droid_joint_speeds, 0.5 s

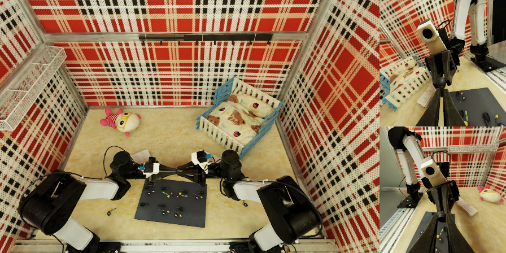R joints 26 88 28 60 -64 0, 234 -23 199, 0 100 -1, 100 0 -2, 15. L joints -28 93 29 64 61 21, 239 9 189, 0 -100 0, -94 0 -35, 4. Camera -118 -56 885, 64 0 -77, 0 -100 0

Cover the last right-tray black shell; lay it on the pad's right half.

[0.00, 0.00, 0.00, 0.00, 0.00, 0.00, 0.89, 0.01, -0.02, 0.00, -0.04, 0.02, 0.00, 0.75]
